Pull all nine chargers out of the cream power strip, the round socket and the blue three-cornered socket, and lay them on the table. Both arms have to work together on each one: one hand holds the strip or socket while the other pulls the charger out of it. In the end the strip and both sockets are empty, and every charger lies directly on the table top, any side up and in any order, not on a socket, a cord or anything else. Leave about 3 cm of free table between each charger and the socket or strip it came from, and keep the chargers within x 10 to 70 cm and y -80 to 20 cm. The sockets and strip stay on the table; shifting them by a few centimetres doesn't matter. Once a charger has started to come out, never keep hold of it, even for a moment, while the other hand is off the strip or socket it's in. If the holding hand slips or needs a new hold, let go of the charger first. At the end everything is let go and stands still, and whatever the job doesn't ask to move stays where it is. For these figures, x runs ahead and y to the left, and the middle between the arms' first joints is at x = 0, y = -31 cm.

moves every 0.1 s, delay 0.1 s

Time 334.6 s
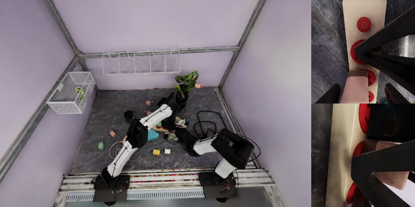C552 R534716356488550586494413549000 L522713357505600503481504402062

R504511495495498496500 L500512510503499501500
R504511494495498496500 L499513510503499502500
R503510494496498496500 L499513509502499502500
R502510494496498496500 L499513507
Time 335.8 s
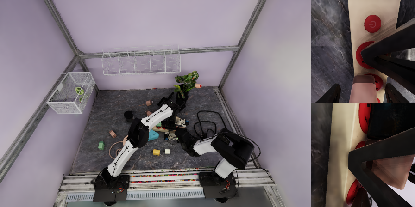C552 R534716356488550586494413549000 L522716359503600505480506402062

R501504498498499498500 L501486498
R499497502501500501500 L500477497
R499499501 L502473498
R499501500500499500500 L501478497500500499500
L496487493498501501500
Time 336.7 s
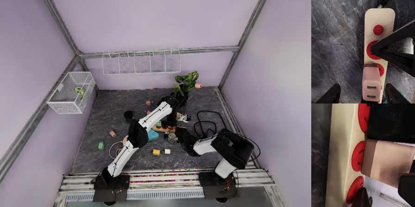C552 R534716356488550586494413549000 L524706361509599509482511402062

R495460504507500507500 L494482494500500499500
R495452507509500509500 L496477495502500498500
R493446510512501511500 L498468497504500495500
R491442513514502512500 L499461499506501494500
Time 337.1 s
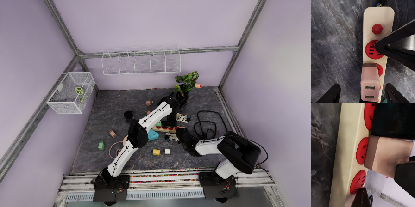C552 R535714353487554583491416553000 L524705360508599509483510402062

R491449515514502511500 L498465498506501494500
R490456516514502511500 L497473498505501495500
R489460516513502511500 L495487496502500498500
R489461516513502510500 L495496497500500500500
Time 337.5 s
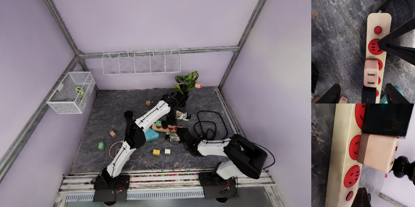C552 R536712353487554583492416553000 L524699360513598513484515402062

R489462517513502510500 L495499497499500501500
R490464517510502507500 L495498497
R491466516508502505500 L495498497
R491467516508502504500 L495499497
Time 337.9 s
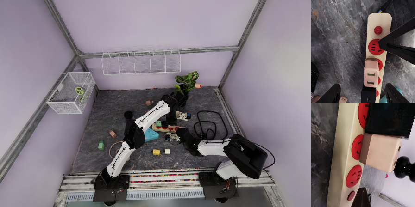C552 R536712352487555582490417555000 L524699360513598513485515402062

R492469515508502504500 L495499497
R494471515508502504500 L495499497
R494471516509502505500 L495498496
R491468517511501506500 L495498496
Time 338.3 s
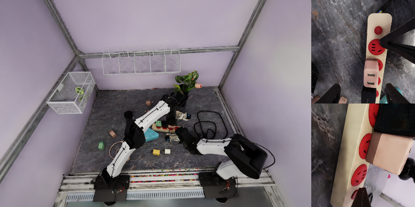C552 R537714351490560579486420559000 L524699360513598513485515402062

R490466518512501508500 L496496497
R489464519513502509500 L497493499
R489464520513502509500 L498491499
R489463520513502509500 L499492499
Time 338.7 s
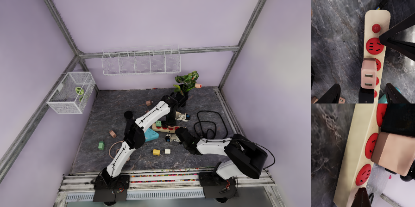C552 R537715351490562578484422560000 L523701360512599512485514402062

R489463520513502509500 L500494499
R490465519513502509500
R492470515512502508500
R494476511509502507500
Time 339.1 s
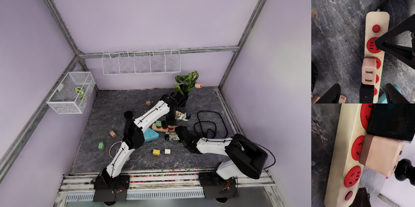C552 R535711353489558581486419557000 L523698360513598513485515402062

R496483508507502505500
R497489505504501503500
R499495502502501502500
hold
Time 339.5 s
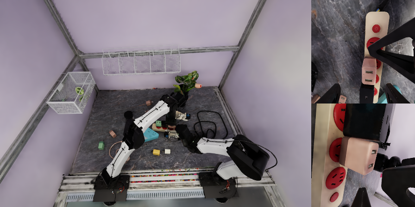C552 R534706356487552584491415551000 L523698360513598513485515402062

hold
hold
hold
R499503500501500501500 L500505499499501502500
R498506501502500502500 L501508498498501502500
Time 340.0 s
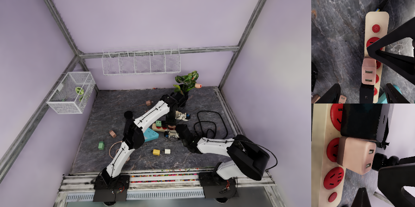C552 R534705356487551585491414550000 L523698360513598513484515402062

R499510500 L501511498497501503500
R501518497 L501516498496501504500
R503525495 L501526498495501506500
R504527494497500498500 L500537497494501507500
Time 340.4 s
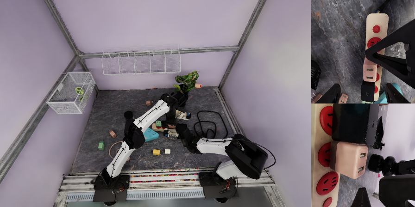C552 R533705357486547587494412547000 L524696360513598513484515403062

R504527495 L499539497494501507500
R504527495 L499536497495501505500
R504528494497500498500 L499535497495501506500
R505529493496500497500 L499535497495500506500
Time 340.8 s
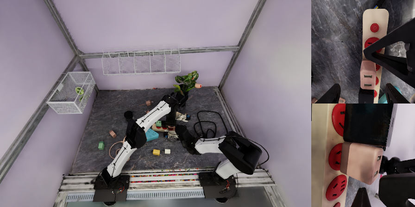C552 R533710357486548587494412548000 L523702359509599510483511402062

R506527491495500496500 L503530501497500503500
R508525490494500496500 L505526503499500501500
R508521490494500496500 L505522503
R507520490494500496500 L503523501
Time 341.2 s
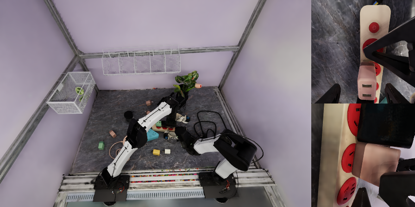C552 R534714357487550586493413549000 L523707360508599508482510402062

R507519491494499496500 L501522499498500502500
R506519491495499496500 L499523497498500503500
R505517492495499497500 L498522497497500503500
R505517492495499497500 L498522496497500504500
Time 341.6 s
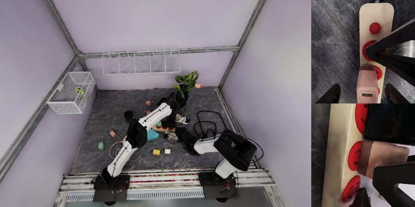C552 R534715356488551585491414551000 L523710360507599508482509402062

R504515493496499498500 L499518497498500503500
R504515493496499497500 L499518497498500503500
R503515492496499498500 L499518497498500503500
R503515493496499498500 L499517498
